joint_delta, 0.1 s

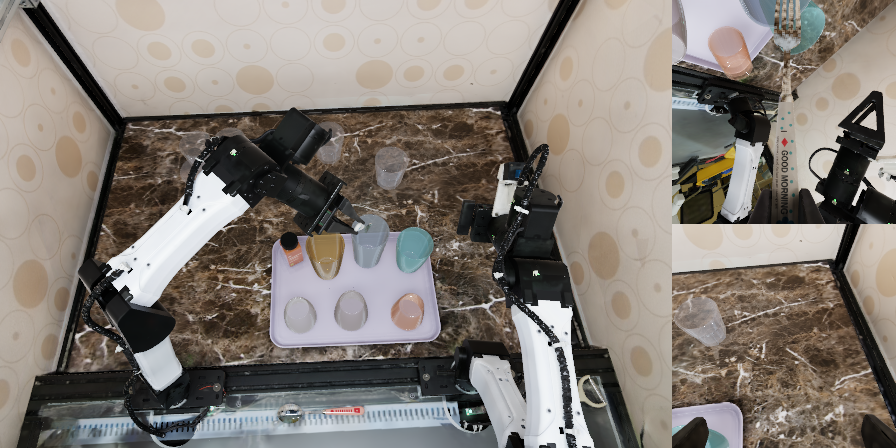R joints -7 46 48 -36 0 0, 279 -340 249, 81 -10 -57, -13 -99 0, 93. L joints -46 106 117 -71 36 -96, 221 -74 311, -15 -70 -70, 67 -59 45, 16. Camera -101 -38 942, 46 -1 -89, -4 -100 -1

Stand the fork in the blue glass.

R500500500500500500499 L512579493515529520484
